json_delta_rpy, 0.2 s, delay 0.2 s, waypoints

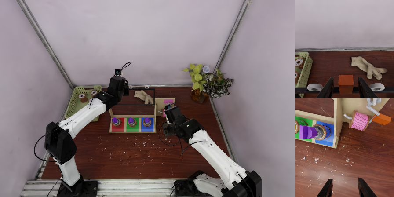R 261 -177 194, 50 14 -86, 23 -97 -2, 40. L 498 90 280, 89 -1 -46, -1 -100 0, 39. Camera -112 -68 900, 63 0 -77, -1 -100 -1

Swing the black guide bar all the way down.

{"right": {"position": {"x": -0.3, "y": -0.4, "z": -0.2}, "rotation": {"roll": 0.0, "pitch": 0.1, "yaw": 0.0}}, "left": {"position": {"x": 9.1, "y": -0.4, "z": -6.2}, "rotation": {"roll": 0.1, "pitch": 0.3, "yaw": -0.2}, "grip": 0.43}}
